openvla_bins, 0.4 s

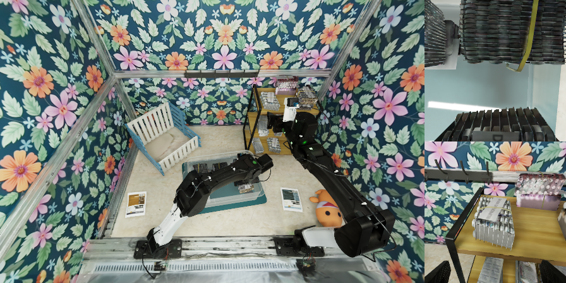R 288 -121 749, -10 -67 74, 99 -9 5, 88. L 155 191 870, 0 36 93, 99 -16 6, 69. Camera 885, 0 -63 -77

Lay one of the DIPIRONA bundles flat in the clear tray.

127 122 134 128 128 128 247 128 134 135 128 127 128 141
